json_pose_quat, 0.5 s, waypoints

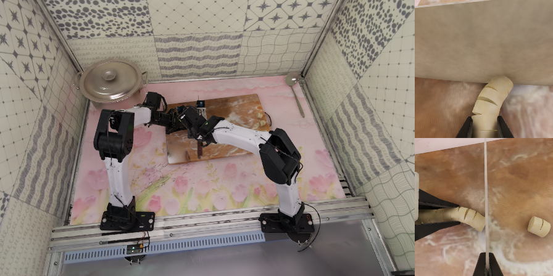R 360 41 105, 62 8 -78, 5 -100 -6, 3. L 415 104 43, 14 -82 -55, -99 -12 -7, 23. Camera -185 20 944, 51 -1 -86, 1 -100 2
{"right": {"position": [0.360, 0.041, 0.105], "rotation": [0.039, -0.943, -0.013, -0.330], "gripper": 0.003}, "left": {"position": [0.415, 0.104, 0.043], "rotation": [0.291, 0.650, -0.594, 0.374], "gripper": 0.023}}

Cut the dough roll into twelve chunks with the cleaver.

{"right": {"position": [0.363, 0.015, 0.108], "rotation": [-0.009, -0.942, -0.005, -0.336], "gripper": 0.000}, "left": {"position": [0.405, 0.101, 0.036], "rotation": [0.322, 0.655, -0.585, 0.353], "gripper": 0.022}}
